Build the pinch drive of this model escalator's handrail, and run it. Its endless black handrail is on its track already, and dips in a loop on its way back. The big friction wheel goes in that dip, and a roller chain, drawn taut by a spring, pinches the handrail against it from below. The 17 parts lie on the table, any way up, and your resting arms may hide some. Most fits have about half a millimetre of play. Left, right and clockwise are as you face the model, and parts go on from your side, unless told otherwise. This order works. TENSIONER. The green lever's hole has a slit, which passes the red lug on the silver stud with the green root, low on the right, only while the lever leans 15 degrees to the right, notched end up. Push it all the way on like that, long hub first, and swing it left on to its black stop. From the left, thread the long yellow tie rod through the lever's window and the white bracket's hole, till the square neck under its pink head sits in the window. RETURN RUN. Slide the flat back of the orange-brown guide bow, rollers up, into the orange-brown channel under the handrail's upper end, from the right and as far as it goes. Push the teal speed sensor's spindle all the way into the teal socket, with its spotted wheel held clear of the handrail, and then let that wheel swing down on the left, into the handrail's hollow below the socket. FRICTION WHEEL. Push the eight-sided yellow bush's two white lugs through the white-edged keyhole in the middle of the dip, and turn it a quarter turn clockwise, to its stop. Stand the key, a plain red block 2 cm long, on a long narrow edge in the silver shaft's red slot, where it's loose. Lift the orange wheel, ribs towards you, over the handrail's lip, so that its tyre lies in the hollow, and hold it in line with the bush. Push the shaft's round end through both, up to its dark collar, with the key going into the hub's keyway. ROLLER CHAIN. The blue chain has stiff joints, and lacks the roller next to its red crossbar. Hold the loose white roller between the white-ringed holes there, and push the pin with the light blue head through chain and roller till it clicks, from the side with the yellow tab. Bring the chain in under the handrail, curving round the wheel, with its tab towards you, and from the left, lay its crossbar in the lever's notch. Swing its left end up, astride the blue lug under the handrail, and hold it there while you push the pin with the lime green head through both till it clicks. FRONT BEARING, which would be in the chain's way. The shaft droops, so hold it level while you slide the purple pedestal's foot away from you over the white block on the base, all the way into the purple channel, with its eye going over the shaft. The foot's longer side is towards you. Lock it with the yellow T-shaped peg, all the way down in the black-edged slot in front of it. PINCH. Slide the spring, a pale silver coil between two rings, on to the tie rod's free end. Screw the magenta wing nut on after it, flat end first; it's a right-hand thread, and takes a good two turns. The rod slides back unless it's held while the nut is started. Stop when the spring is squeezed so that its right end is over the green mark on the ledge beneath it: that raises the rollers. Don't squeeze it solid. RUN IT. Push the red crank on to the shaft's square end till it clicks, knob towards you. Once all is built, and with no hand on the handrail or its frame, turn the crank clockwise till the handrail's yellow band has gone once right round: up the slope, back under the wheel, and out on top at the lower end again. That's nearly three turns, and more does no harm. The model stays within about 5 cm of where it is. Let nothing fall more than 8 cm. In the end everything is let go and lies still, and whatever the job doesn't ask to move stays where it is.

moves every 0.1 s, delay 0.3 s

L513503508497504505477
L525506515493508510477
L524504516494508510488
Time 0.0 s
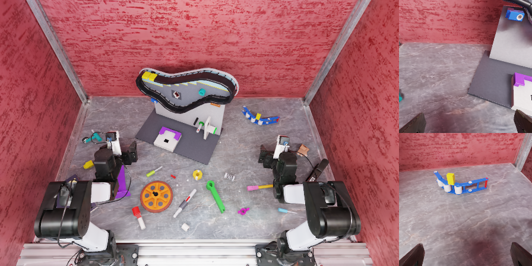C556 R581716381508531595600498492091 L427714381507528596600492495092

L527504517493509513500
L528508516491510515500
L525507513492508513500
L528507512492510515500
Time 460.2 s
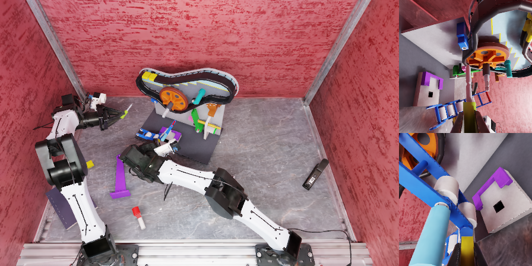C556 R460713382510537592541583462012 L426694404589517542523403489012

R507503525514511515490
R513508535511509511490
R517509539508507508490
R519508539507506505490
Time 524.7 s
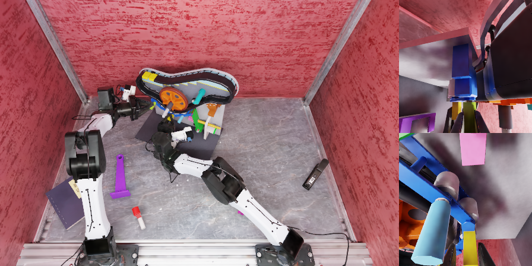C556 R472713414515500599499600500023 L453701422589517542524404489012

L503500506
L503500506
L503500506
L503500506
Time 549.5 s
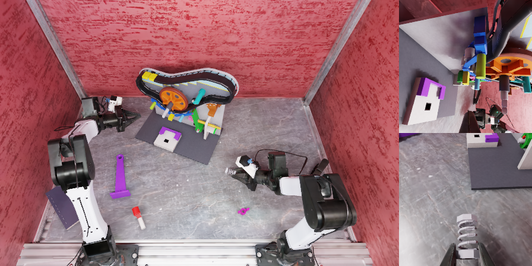C556 R539728356419546536539497592022 L441703408586523545526403499000

R506482533 L528514495497486509500
R506489533498498500490 L526507501499483507500
R506492535498497501490 L521502504501481506500
R508491537499497501490 L519496507503480503500
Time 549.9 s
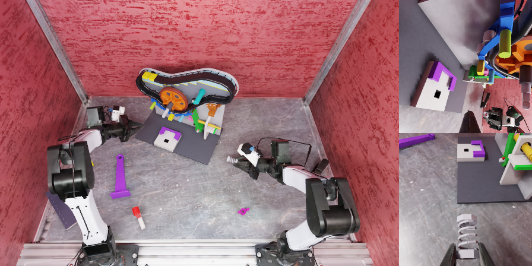C556 R540718365419546538540495592022 L446710400579535550535407509000

R509489539500497502490 L518492507505478501500
R509490537500497502490 L517489507506478499500
R506492536500496502490 L518483505507476495500
R504494537500496502490 L519477505509475491500
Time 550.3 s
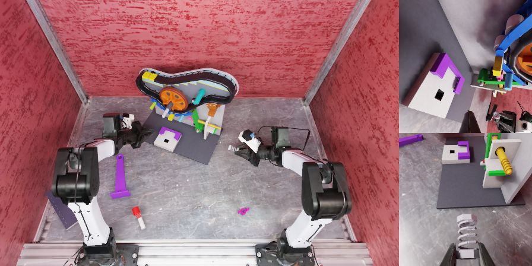C556 R542716379420548537540496591022 L456716398570542558539410519000

R501495525500496502490 L511475506509479492500
R491495516500496502490 L510470505510479488500
R481494509499497503490 L509467504511477485500
R477493509500497503490 L511467498511476481500
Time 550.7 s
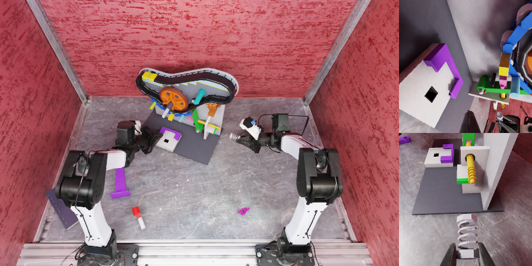C556 R544716392420548537539496592022 L464718396560541569533409525000

R475493509500498503490 L515465496512477479500
R485492509 L510463499513478476500
R494492509 L507464501513478475500
R500492509 L508474506511479474500
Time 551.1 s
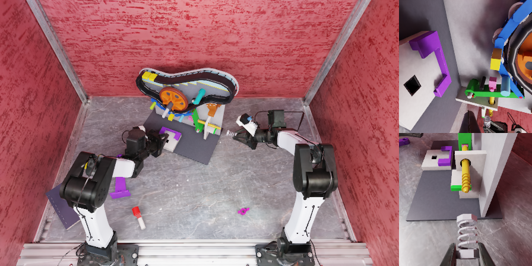C556 R540716395419547534537498593022 L470716394551532580518405526000

R500493508 L510488509508481475500
R500494507 L511498513506483478500
R500493507 L511498517507485480500
R500495505 L509493517508487482500
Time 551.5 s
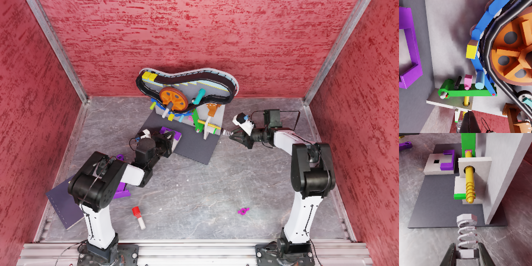C556 R537716395418547533537499593022 L477711394542515590495402519000

R500497503 L507493514508489484500
L504493514506491487500
L504493514505493490500
L502492511504494492500
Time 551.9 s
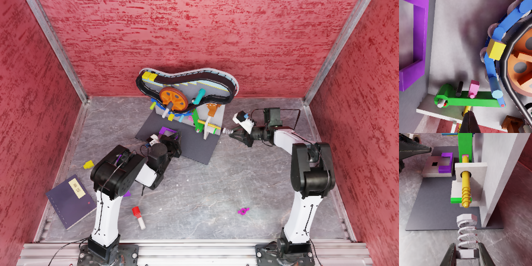C556 R537715397418546534537497593022 L482716398533508594479403516000

L500492509503495494500
L499494508502496496500
L498495509502497497500
L498497508501497498500
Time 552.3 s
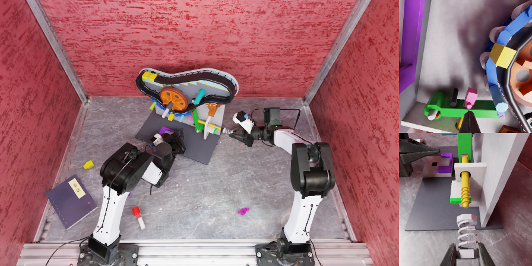C556 R537715397418546534537497593022 L484716403529502596471405511000

L497500508500497499500
L498501508
L498502508
L498503505
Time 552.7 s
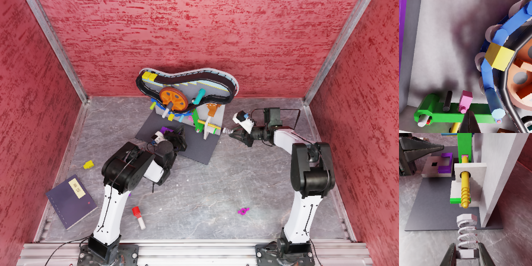C556 R537715397418546534537497593022 L485714405528500596469405509000

L497504502
L496503501
L496503501
L497502500
